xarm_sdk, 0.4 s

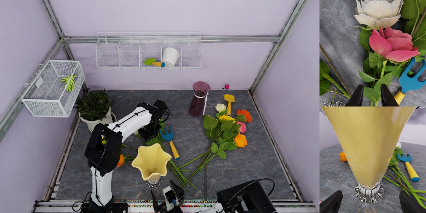R 80 56 88, 88 47 -10, 47 -88 1, 89. L 334 121 84, 14 9 -99, 69 -72 4, 23. Camera -139 64 889, 64 0 -77, 0 -100 0
right.set_servo_cartesian([80.0, 55.9, 88.5, 176.0, -84.1, 32.1])
right.set_gripper_position(846)
left.set_servo_cartesian([333.7, 121.1, 84.1, 177.9, -9.3, 44.2])
left.set_gripper_position(219)

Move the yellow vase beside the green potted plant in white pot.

right.set_servo_cartesian([80.2, 59.9, 80.0, 166.1, -85.3, 40.4])
right.set_gripper_position(850)
left.set_servo_cartesian([330.6, 123.2, 76.5, 180.8, -11.4, 46.4])
left.set_gripper_position(207)
